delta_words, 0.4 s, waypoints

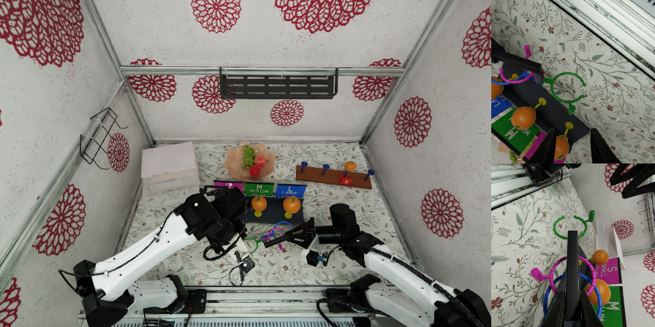R 152 743 285, -93 35 8, -26 -82 50, 14. L -27 672 246, 29 95 9, -78 29 -55, 33. Camera 894, 0 78 63, 100 0 0

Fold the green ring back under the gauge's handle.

R left 2 up 9 near 6 tipaway 5 ccw 6 tipleft 4 close 14 L right 3 down 18 near 4 cw 3 tipleft 2 open 1
